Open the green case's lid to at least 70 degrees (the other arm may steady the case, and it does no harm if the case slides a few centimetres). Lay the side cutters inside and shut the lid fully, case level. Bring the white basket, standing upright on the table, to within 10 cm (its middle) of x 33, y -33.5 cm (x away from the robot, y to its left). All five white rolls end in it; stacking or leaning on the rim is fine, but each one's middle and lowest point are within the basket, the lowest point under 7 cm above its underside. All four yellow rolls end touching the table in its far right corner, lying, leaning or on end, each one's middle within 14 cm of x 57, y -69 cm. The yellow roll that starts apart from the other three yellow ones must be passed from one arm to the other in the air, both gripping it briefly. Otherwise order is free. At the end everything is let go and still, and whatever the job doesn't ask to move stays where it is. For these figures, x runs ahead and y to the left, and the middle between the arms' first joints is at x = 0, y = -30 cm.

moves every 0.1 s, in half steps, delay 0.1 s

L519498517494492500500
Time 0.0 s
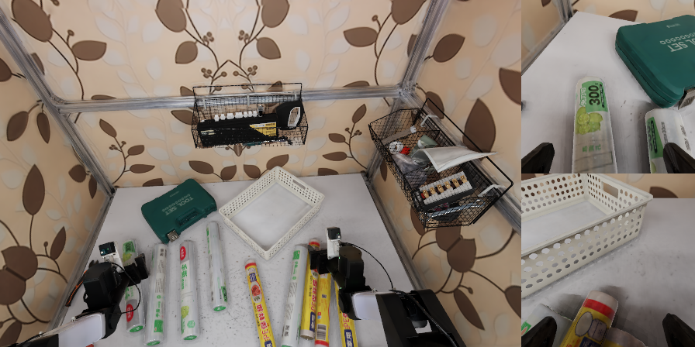C546 R548704360481543588598505518092 L393699348484548586596490524092

L538496535490482499500
L566492563482468497500
L569492577476454496500
L565498574470442496500
L554510560464434498500
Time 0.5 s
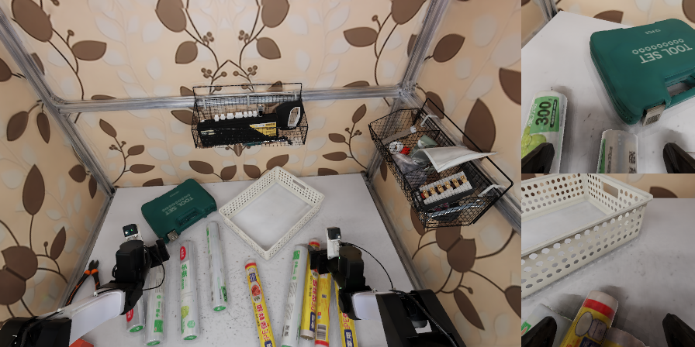C546 R548704360481543588598505518092 L409695362479553582595489531092

L538520537464436500500
L525524518464442502500
L504526494468454506500
L497522486474464506500
L486520473479474509500
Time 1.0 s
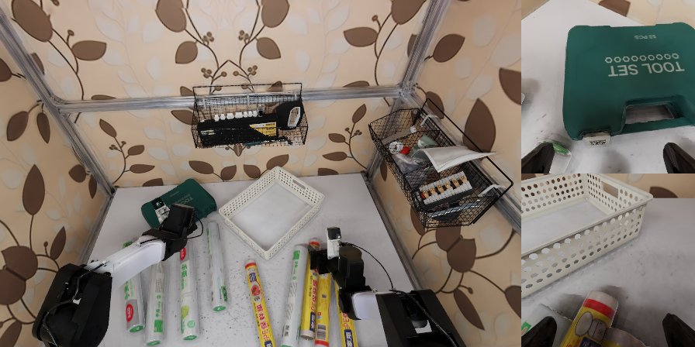C546 R548704360481543588598505518092 L422694377462565566582491556092

L482514473483482509500
L484510475487488509500
L487506483491492507500
L489502489493494508500
L491502491496494506500
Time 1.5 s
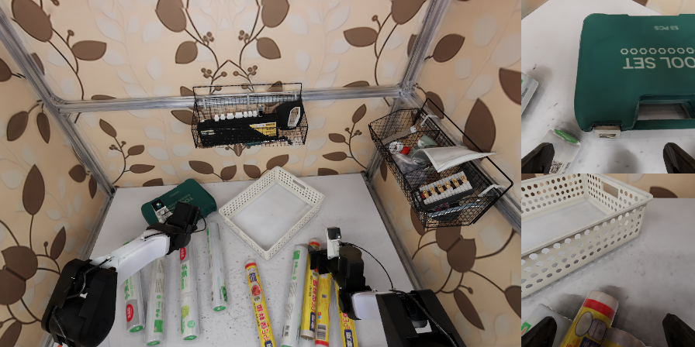C546 R548704360481543588598505518092 L421696374456568559578496563092

L492502493496496506500
L496500496
hold
hold
hold
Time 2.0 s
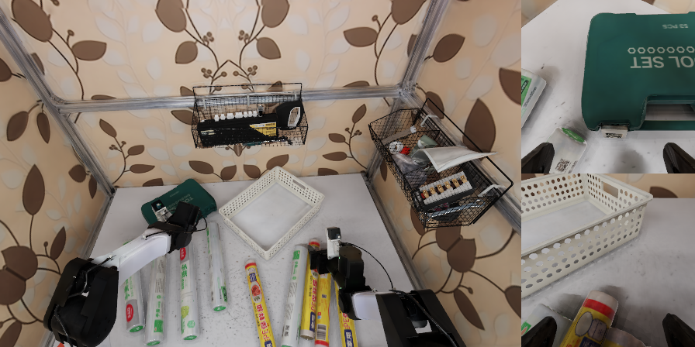C546 R548704360481543588598505518092 L420696373453568556576499564092

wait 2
L493518510506500502500
L487538519510500507500
L478548525509500509500
L476554522507502509500
L470540526506502506500
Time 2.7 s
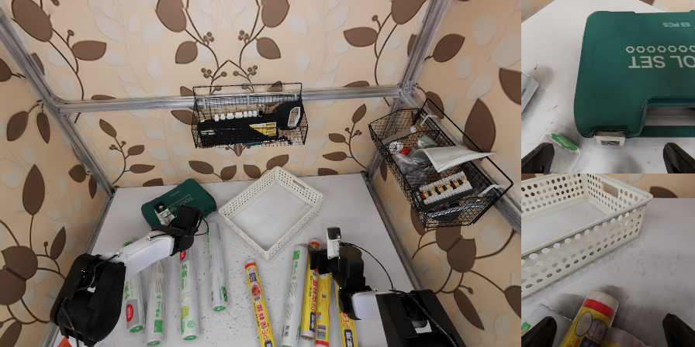C546 R548704360481543588598505518092 L419703376452565558577500564092

L466530530506500504500
L466526530
L472526526
L481518517
L486516507
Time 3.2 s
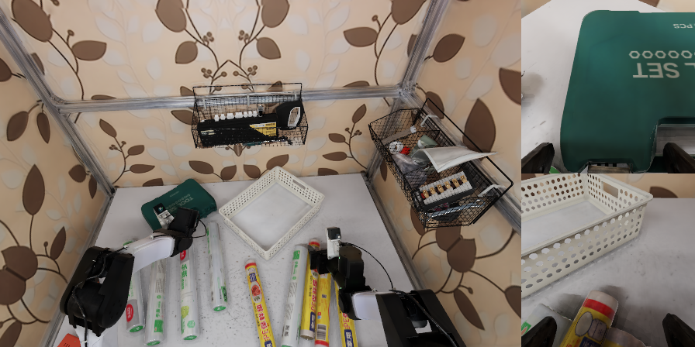C546 R548704360481543588598505518092 L415707381450562560576498565092

L490514501
L492514499
L492514499
L492514499
L492512497
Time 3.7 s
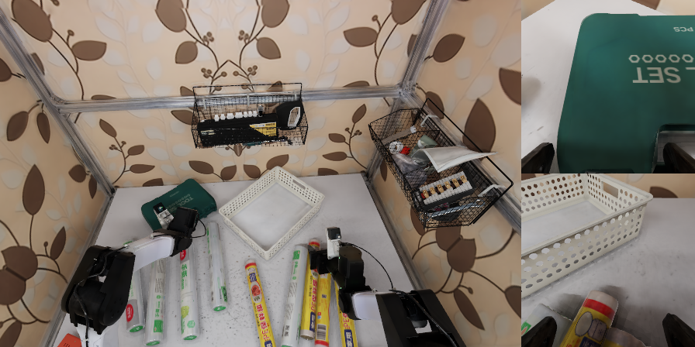C546 R548704360481543588598505518092 L414707382450562561576499565092

L496512496
L500512496
L502510494
L502510494
L502510494
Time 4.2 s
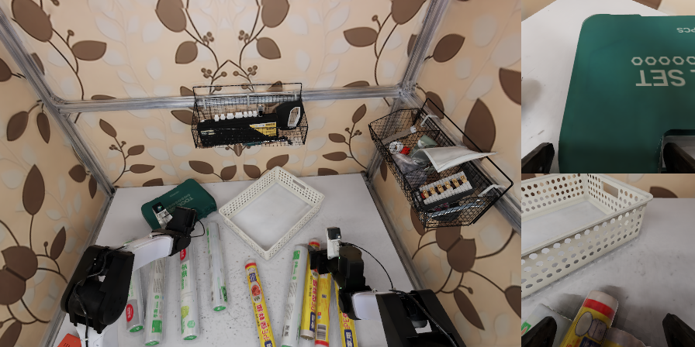C546 R548704360481543588598505518092 L413707382450562560576499564092

L502510494
L502510494
L500510494
L500508494
L500506494
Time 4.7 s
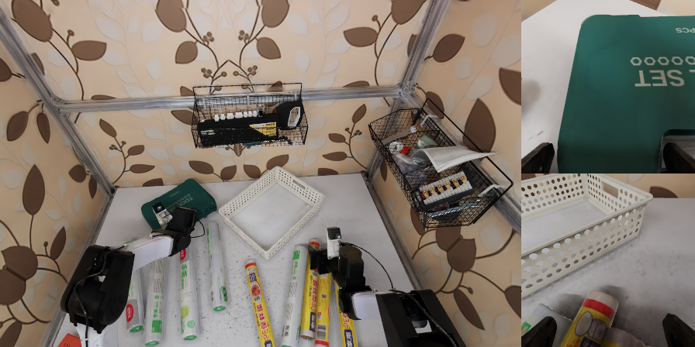C546 R548704360481543588598505518092 L413707382450562561577499564092

L500508494
L500506494
L500506494
L500506494
L500506494
L500506494
L500506494
L500506496
R471486510500496500460 L500506496498500498477
R443474518500490500460 L500506494498500498477
R401450536502484498460 L498506494496500500484
R380428550506482498460 L500506494496500500485
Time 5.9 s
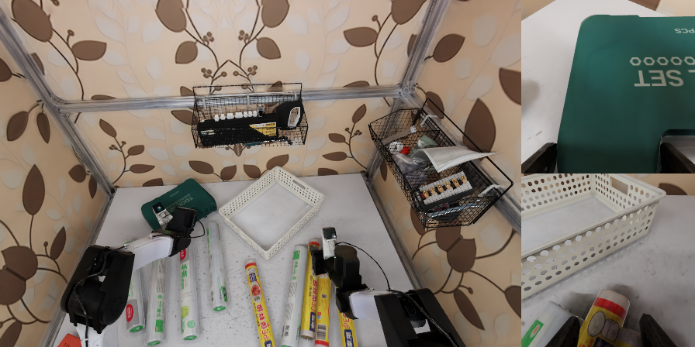C546 R543703361477544587597505523049 L414707382450561561577498564085

R370422556506484498468 L498494494490500493485
R370434552502484498487 L496484496483500489490
R372454550496486498500 L496464496471500478490
R371464548494486496500 L494446498466500472490
R366470549496484496500 L492430501462500469490
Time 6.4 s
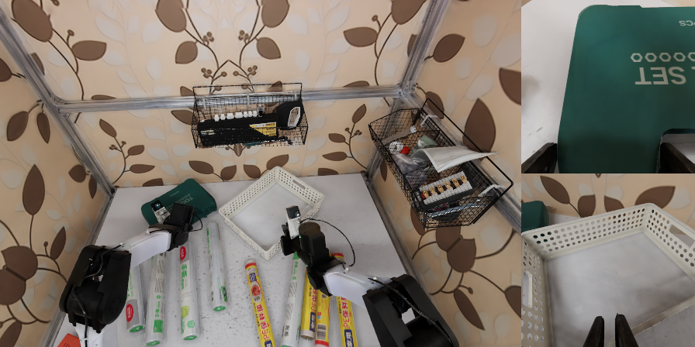C546 R514689371463540584592503539012 L414707382455570556577498564085

R362474549498482496500 L488420503464500472490
R360484549498482496500 L486424505464500472490
R356490549498480496500 L484430505464500474490
R352498548500478496500 L484436505468500476490
R350502548502478496500 L484444501471502480490
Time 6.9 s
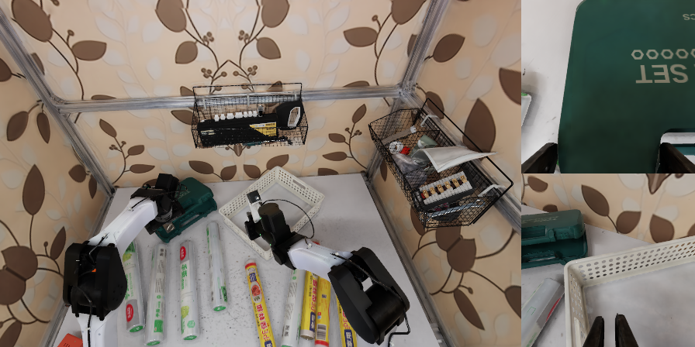C546 R485685382452541578585502552012 L412696385473589535576497565084

R354514548502478496500 L486454495479502487490
R356522549500476496500 L486460495487502491490
R385540548500482496500 L491470491492502497490
R413556546500488496500 L491472491
R446558532498492496500 L491472491
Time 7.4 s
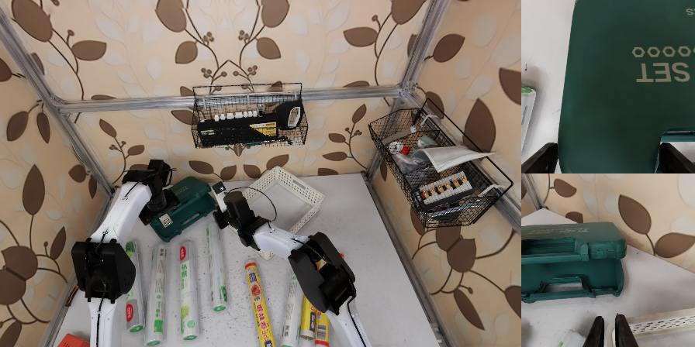C546 R458690393444540572579501562012 L411692387482595525575497566084

R462548526500494496500 L491472491
R475520512 L491472491
R480498507 L490472493
R486500501 L490474495
R486498501 L490476499502502506490
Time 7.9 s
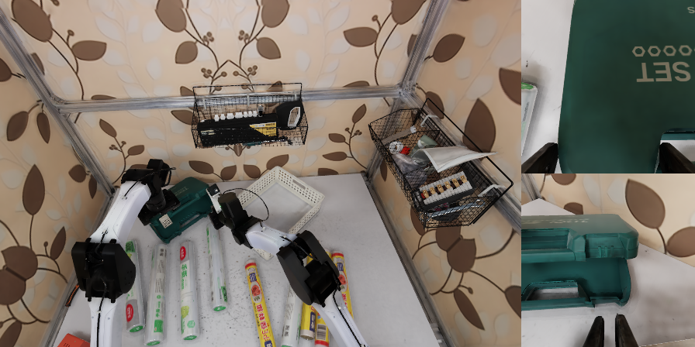C546 R454697397443542571578500563012 L411691386483596523575497566084

R486498501 L490478503504502506490
R486498501 L489482507506502506490
R488498499 L491484511508502507490
R490498497 L491486511508502507490
R492498497 L491488511508502507490
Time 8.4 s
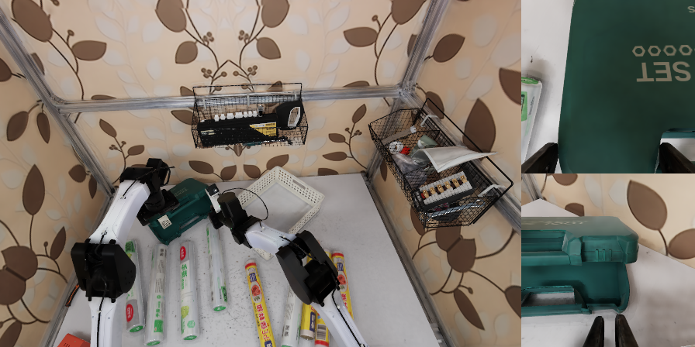C546 R453697398443542570577499563012 L411690384484596521575498566084

R494498498 L491488511508502507490
L491488511508502507490
L493488510508500505490
L493490508506498504490
L496490506506498502490
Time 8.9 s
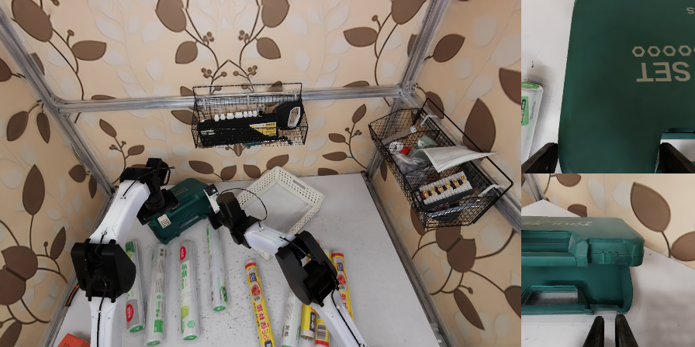C546 R452697397442542570577499564012 L410690385483596522577499564084

L496490504506496502490
L496490504504496502490
L498490504
L498490504
L498490504
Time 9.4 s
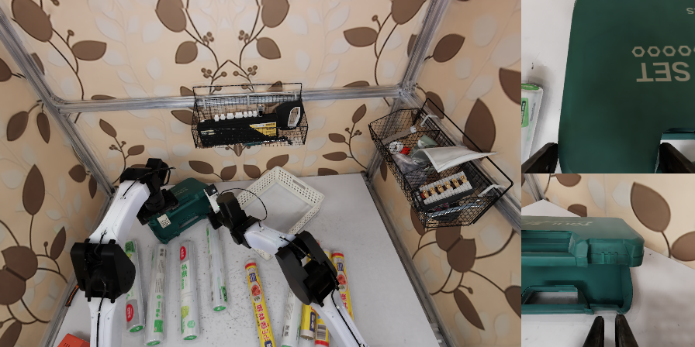C546 R452697397442542570577499564012 L410690385482596523577499564084

L498490504
L498490504
L500494504
L504500504
L506504504
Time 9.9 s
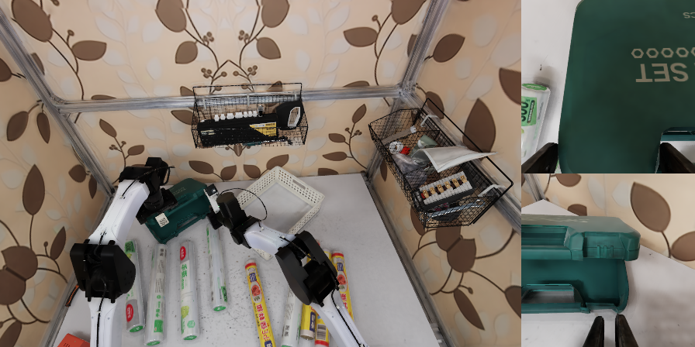C546 R452697397442542570577499564012 L409688385479595523576501565084

L506504504
L506504504
L506504504
L506504504
L506504504
L506504504
L506504504
R485498517 L504504504
R470496534 L504504504
R457496545 L504504504
R457502543 L504504504
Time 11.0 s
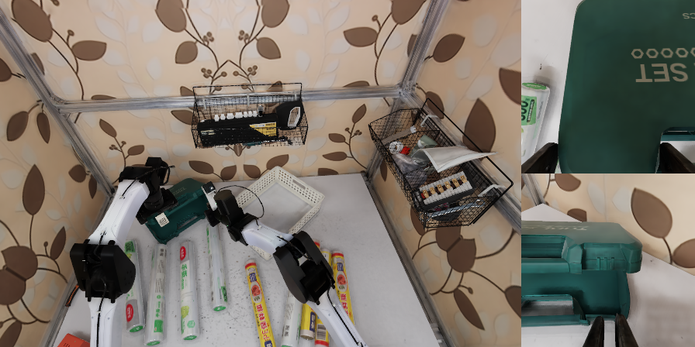C546 R448696401441540571577499564012 L409688385480595523576500566084

R466514534494500498500 L504504504
R474526524492500495500 L504504504
R487520509490500495500 L504504504
R496502500492500495500 L504504504
R500494494494500498500 L504504502500502498514
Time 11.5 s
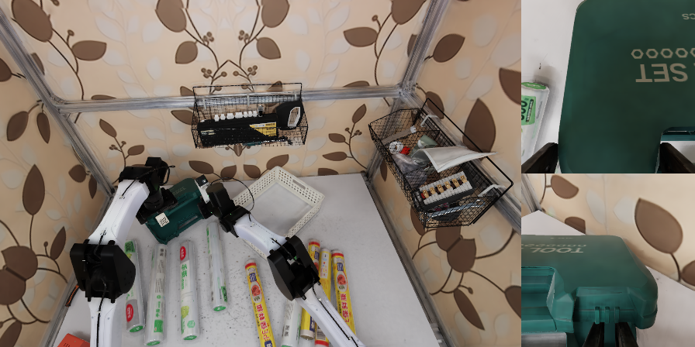C546 R442697408441540570577499564012 L409688385480595523575500566084

R500488496 L504504502500502498510
R498488498 L504504500500502498508
R498486498 L503510488494502498500
R498482500 L502516476488502499500
R498482500 L502516474486502499500
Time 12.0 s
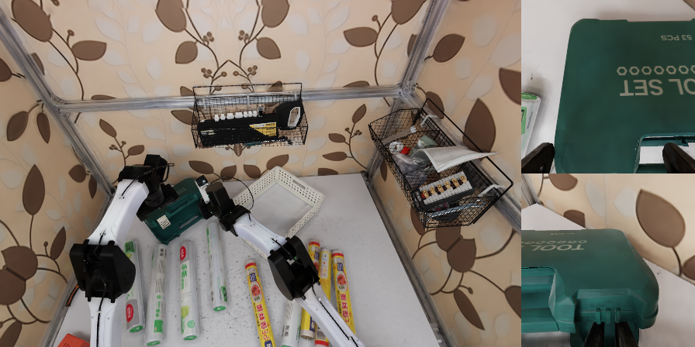C546 R442698408442543569577499564012 L409687389480594529575495566092

R498484500 L509496462496502506500
R498482500 L513474457507502514500
R498482502 L527460450524502524500
R496478502 L541444459542500533500
R496478502 L544454467554498538460
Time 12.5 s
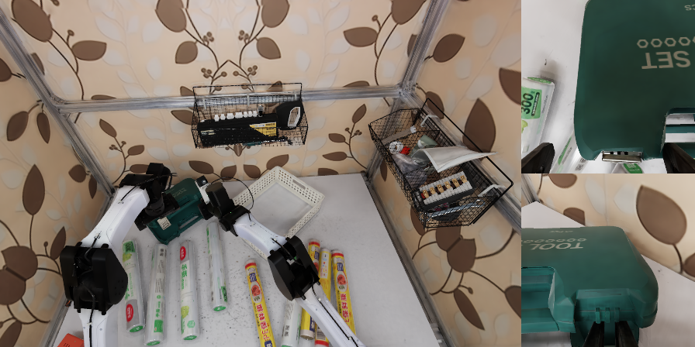C546 R442699408443544569577500564012 L413687376473592529577503563092

R496480502 L541468481560496538460
R496480502 L533512490562494538475
R496480502 L526544496564492538495
R496480502 L509556515560490534500
R496480502 L497546538560490528500
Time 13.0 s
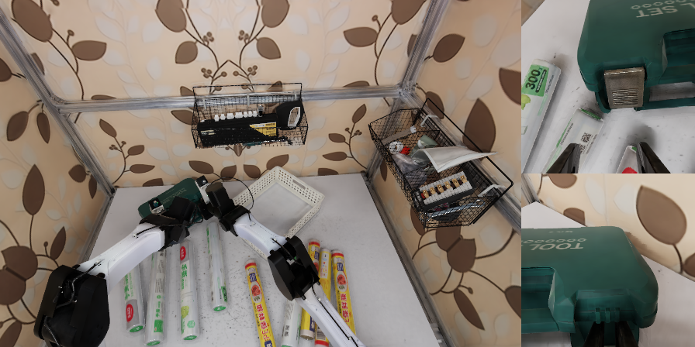C546 R442699408443544569577500564012 L421697365455574550580508560049

R496480502 L473516574555492518500
R496482502 L454512591543492515500
R496482502 L442504594531496514500
R498484502 L434498590525496514500
R498486502 L447460581519502511500
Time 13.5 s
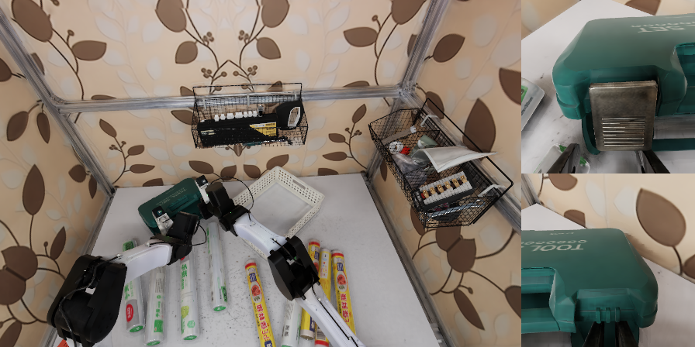C546 R442698408442543569577500564012 L414702376448558562577501564049

R500490500 L459428575517504509500
R500492500 L465406574516506507500
L463404574516508507500
R508514499494500496500 L452404583516508507500
R510522499492500493500 L448408589516510507500
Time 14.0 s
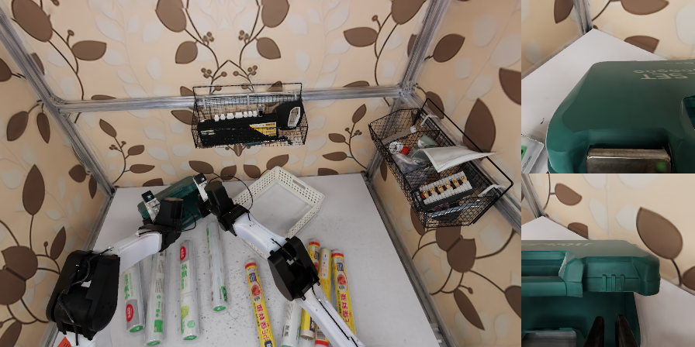C546 R440693408440538571576500565012 L403690389445550567578500563049

R530510476492502493500 L448422595514512507500
R549496453492502493500 L448440595511514509500
R567458432494502496500 L450462593509514509500
R567408430 L450472593509514509500
R554388441508500505500 L452480587508512507500
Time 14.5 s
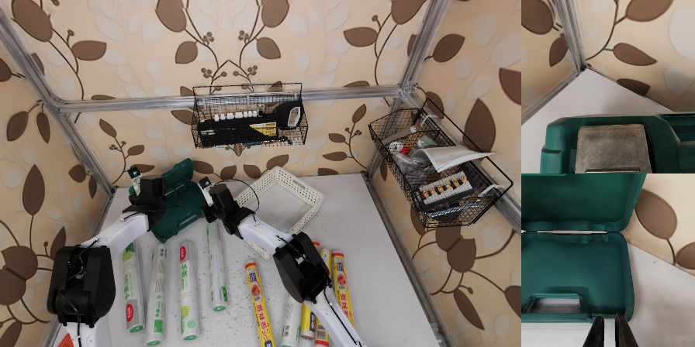C546 R450689398443545568577500564012 L393678405447544573581499559049

R545398453506500504500 L455484581508510507500
R530444468 L466486566508508505500
R524494474494500494500 L476492557506508502500
R517542483489500489500 L491498540504508500500
R511566487487500487500 L500500528504506500500
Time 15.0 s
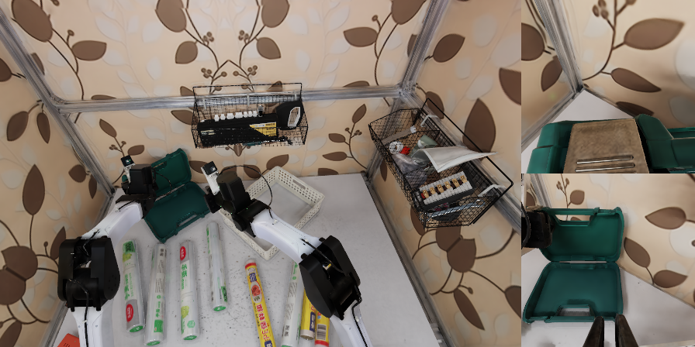C546 R455664392440534572577500564012 L384676416448541575582500557048

R509568491487500487500 L507500520504506500500
R507558492489500489500 L509500519504506500500
R506552494491500491500 L509500519504506500500
R506552494491500491500 L507500518504504498500
R504546494491500491500 L507500516504504498500
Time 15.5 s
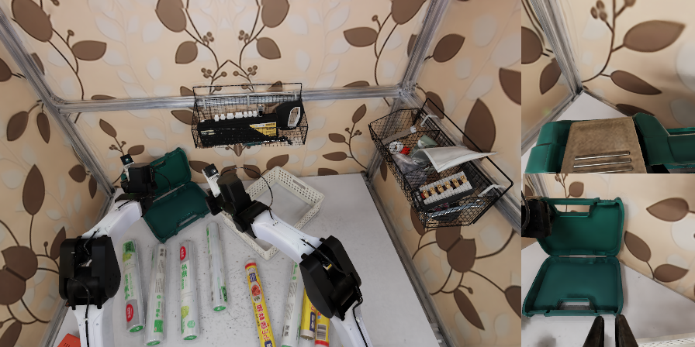C546 R456668391440537571577500564012 L384676416448541575582501557048

R502532496494500494500 L507498513
R500520500 L506496506
R500518502 L504494506
R500514502 L504494504
R500514502 L502494504
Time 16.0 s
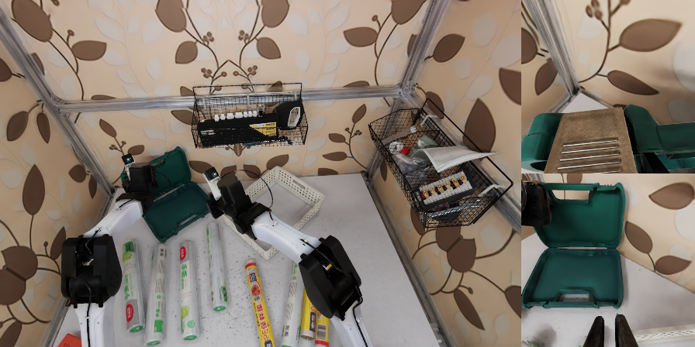C546 R456671390441541570577500564012 L385677417449541576583500556048

R500512502 L502494502
R500512502 L502494502
R498510502 L502494502
R500510502 L500496502
R500508502
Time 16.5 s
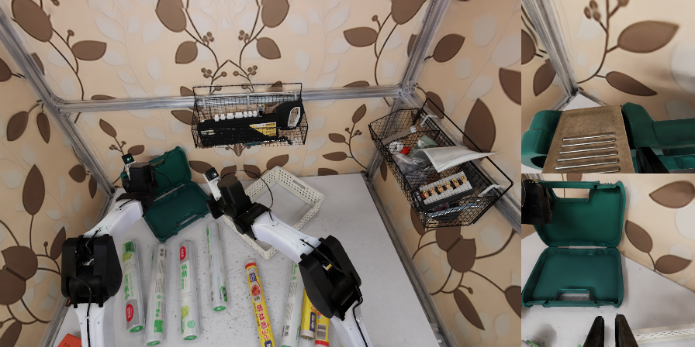C546 R456671390441541570577500564012 L385677418450541576583500555048

R498510502
R498508502
R500504502
hold
R500496500
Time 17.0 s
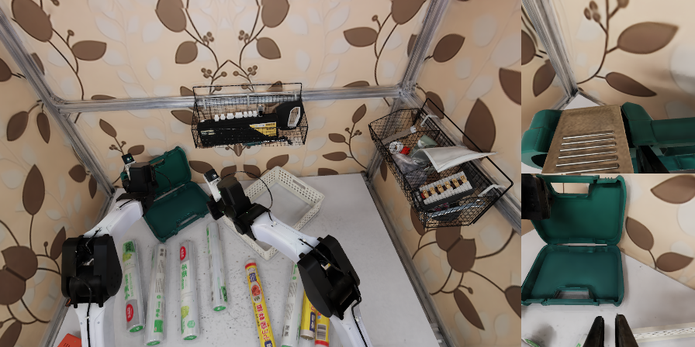C546 R456673390442542570577500564012 L385677418450540576583499555048

R500494500
R500494500
R500494500
R500494500
R500496500
R500494500
R500494500
R522500475494508500500
R543506451490518499500
R574510415482530497500 L516490475
R591482396484540501500 L531478452
R604464389486548505500 L538472406496500498500
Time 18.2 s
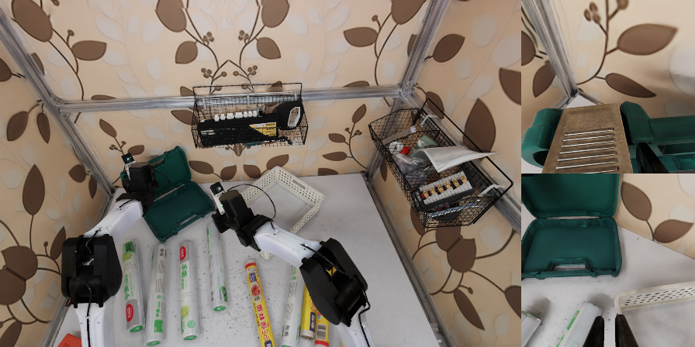C546 R464684381450552569581500558012 L385677418450540577583499555048

R612468389484552505500 L543456371492500495500
R618490390480556503540 L506460352489498491500
R624512388474558498540 L466484347481498487500
R626524384472558496535 L440528346471498484486
R630528382472560496515 L426566341459500481486
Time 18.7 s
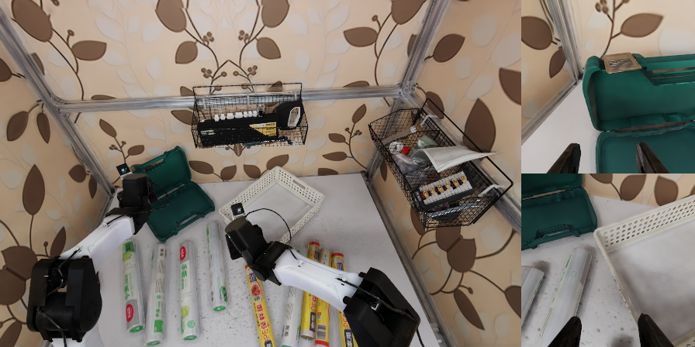C546 R482682357470561574594504534054 L390671396455545577585497552045

R634528379472560494508 L432582339455504479492
R636528377472560492500 L442578340453508477500
R639530375470560492500 L451572338455510477500
R641532375471560490500 L455568339455512477500
R634532385473556488500 L459574337455512477500
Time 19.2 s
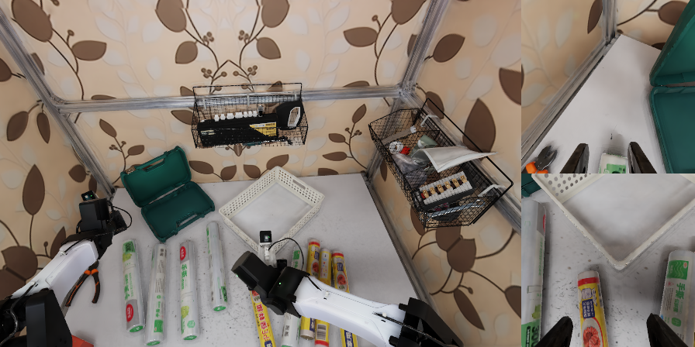C546 R504689331495575566600506501065 L372681367462566565585497553035

R625528394477552486500 L463578337453514477500
R606520419483544487500 L474574352455514479500
R588512438487536489500 L485568365459516479500
R567502464493526491500 L501556392467514482500
R549496479497516492500 L510546410473514484500
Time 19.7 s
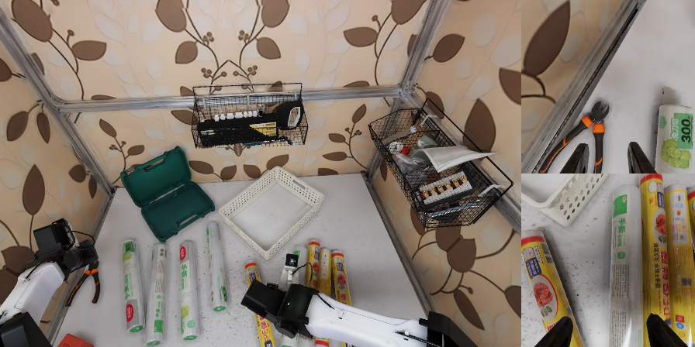C546 R517693317511582557598502479065 L361690345471580552586498552035

R537492486499510492500 L518536435479510489500
R531492490501506492500 L521528449483508491500
R529492490501506492500 L523524457484506493500
R527492492501504492500 L521522459486502493500
R524492494501504492500 L519520459488502493500
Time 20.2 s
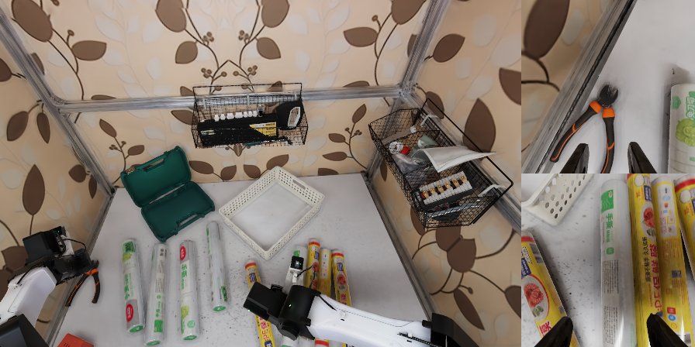C546 R519693316512582556597502476065 L361692342475583550588498548035

R518494497500502494500 L519520459488500493500
R512496499 L516516465488500493500
R506498500 L510510477492500495500
L505508488
L502504494
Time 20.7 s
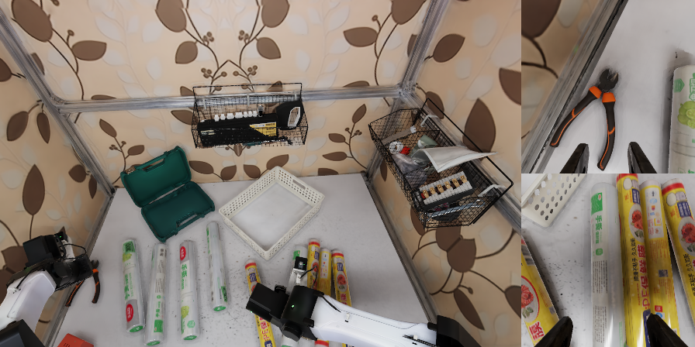C546 R522692315516581556597499475065 L363694337478586546588498547035

hold
hold
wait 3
L497530508
L495562514
L495588520
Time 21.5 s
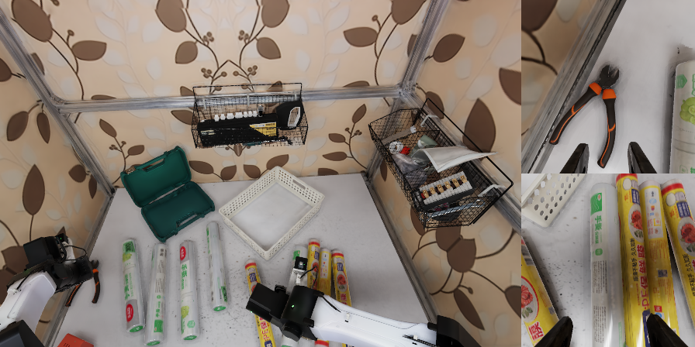C546 R522692315516581556597499475065 L363696336478586546588498547035

L490600525
L488586527
L488568529506500504500
L488546527508500507500
L490538523508500505500
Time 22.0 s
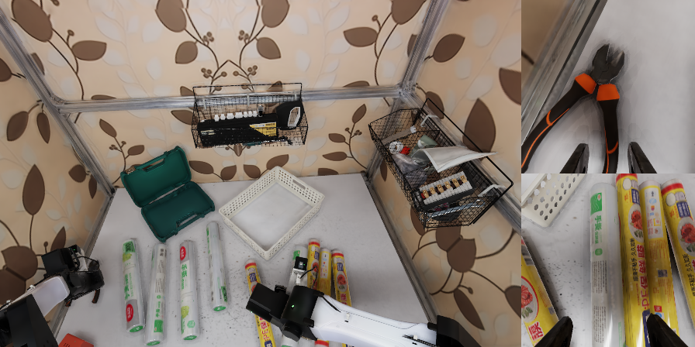C546 R522692315516581556597499475065 L363714337479587544588497547035

L493526518504498504500
L495518514
L497512510
L498512506
L500514506
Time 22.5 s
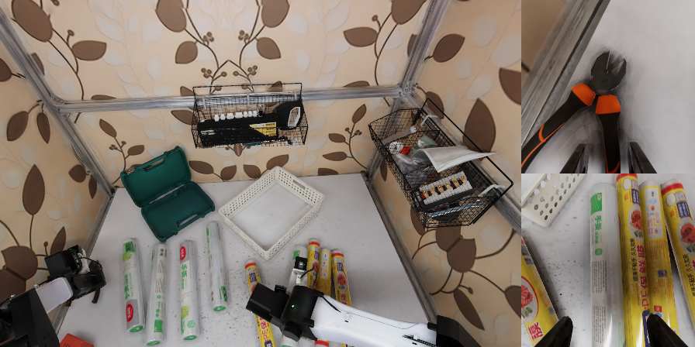C546 R522692315516581556597499475065 L362715339478586547588497547035

L502512504
L500508502
hold
hold
hold
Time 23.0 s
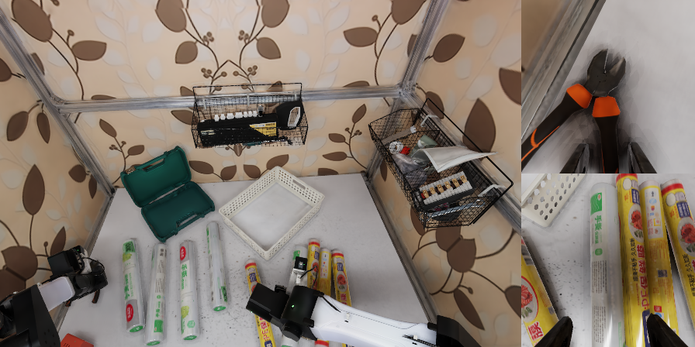C546 R522692315516581556597499475065 L362717340478586546588498548035

hold
hold
L500500500500500500466
L500498500500500500466
L500498502500500500486
L500498502500502500488
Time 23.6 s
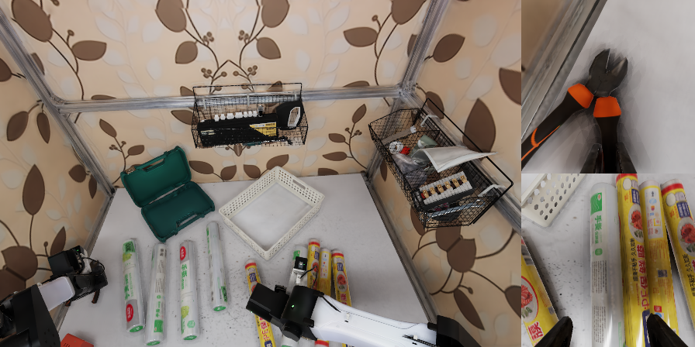C546 R522692315516581556597499475065 L362717339477586546588498548013

L500498502500502500488
L500498502500502500488
L508466505
L514434507
L532394528502506500490
L547358549506512502490
L562362588510524505490
L575390607508532503490
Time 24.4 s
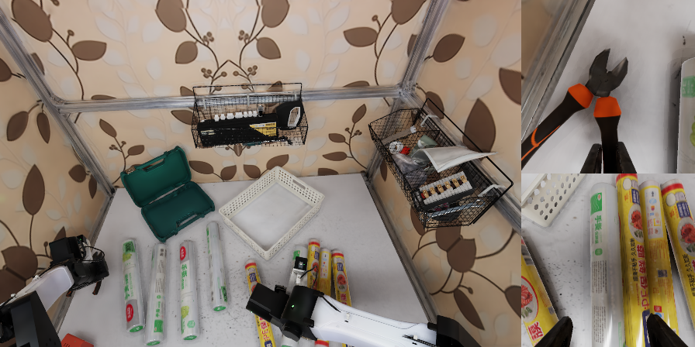C546 R522692315516581556597499475065 L368705345481587545590497543013

L585430612502538500490
L589460614496542500490
L589480616496544500490
L590480620498548500490
L592484626502550500490
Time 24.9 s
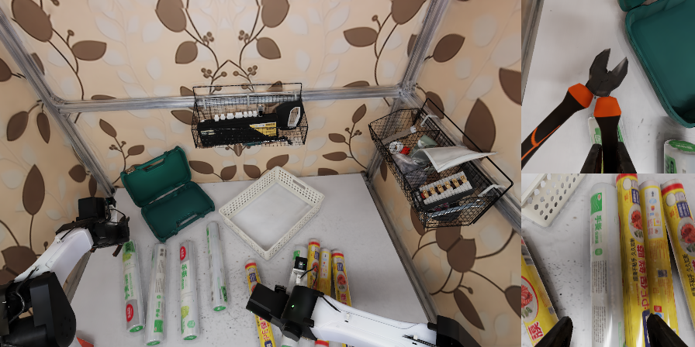C546 R522692315516581556597499475065 L385694370493587549598498518013

L592488630504552500490
L594500626504552500490
L594510624504552498490
L585512608504548498490
L576510593504544498490
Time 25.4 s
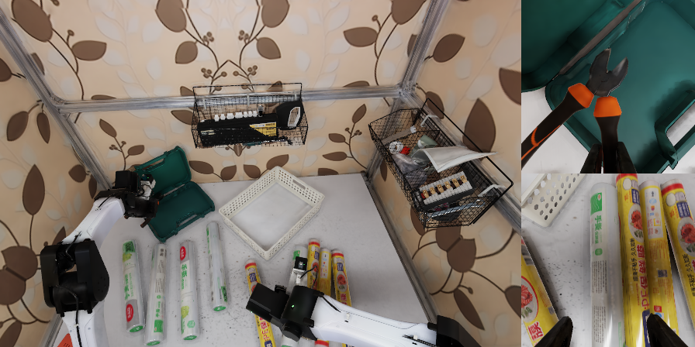C546 R522692315516581556597499475065 L402697397508587549599498488013

L558502564502534498490
L543494545502528498490
L527488518502518498490
L516484505502512498490
L510482499502508498490
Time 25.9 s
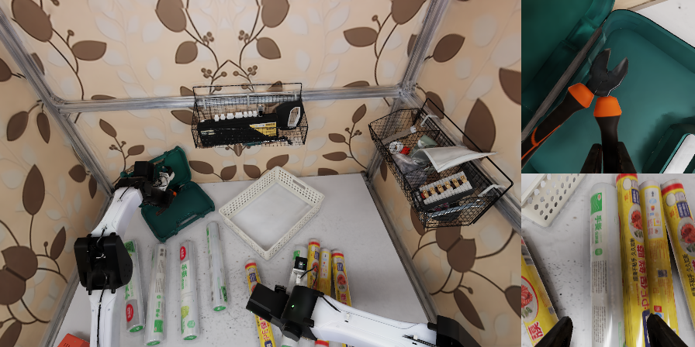C546 R522692315516581556597499475065 L411702409516587547596497472013

L510478505506508498490
L509476509508508499490
L507474511508506499490
L505474510508506499490
L503478510508504499490
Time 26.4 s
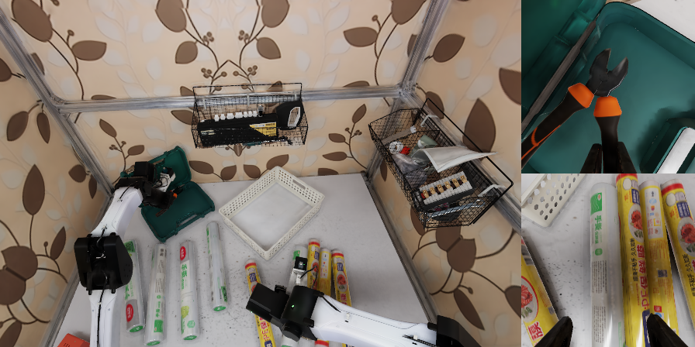C546 R522692315516581556597499475065 L412701408517587545595497469013

L504488506
L502494502
L500494502
L500494502
L500496500
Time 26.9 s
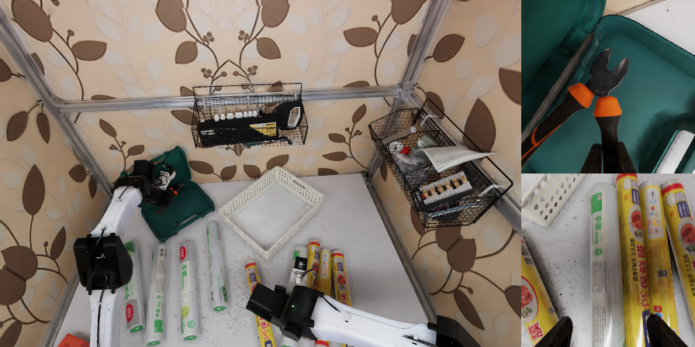C546 R522692315516581556597499475065 L412700409519586547595497468013

hold
L500498498
L500494498
L500492500
L498490500
